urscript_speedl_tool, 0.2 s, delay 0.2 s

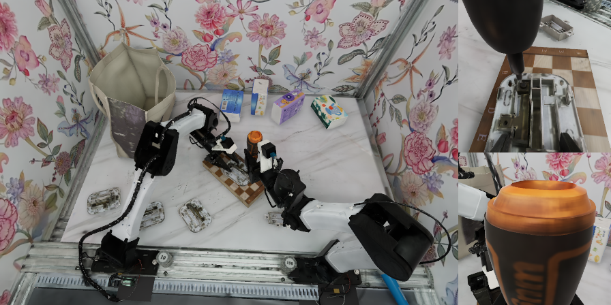R 76 669 452, -44 1 90, 90 0 44, 40. L 14 808 484, 70 45 -55, -62 1 -79, 42. Camera 859, 0 83 55, 100 0 0

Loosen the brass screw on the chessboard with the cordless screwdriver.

speedl(in_tool([0.000, 0.000, 0.000, 0.00, 0.00, 0.00]), a=5) # right
rq_move(255) # right
speedl(in_tool([0.000, 0.000, 0.000, 0.00, 0.00, 0.00]), a=5) # left
rq_move(173) # left
